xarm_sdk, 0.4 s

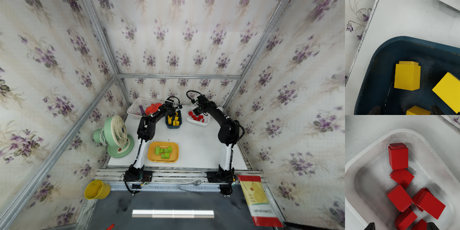R 516 -174 152, 53 6 -84, 49 -84 25, 43. L 554 43 105, 58 -37 -73, -81 -37 -45, 42. Camera -148 66 854, 66 -1 -75, 1 -100 2
right.set_servo_cartesian([516.1, -174.2, 152.4, 163.7, -28.5, 38.2])
right.set_gripper_position(406)
left.set_servo_cartesian([553.9, 43.0, 104.7, -148.1, -30.6, -83.2])
left.set_gripper_position(404)

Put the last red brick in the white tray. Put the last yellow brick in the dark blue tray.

right.set_servo_cartesian([516.3, -174.1, 152.5, 163.7, -28.6, 38.2])
right.set_gripper_position(404)
left.set_servo_cartesian([540.8, 55.1, 137.8, -146.2, -31.1, -84.2])
left.set_gripper_position(406)
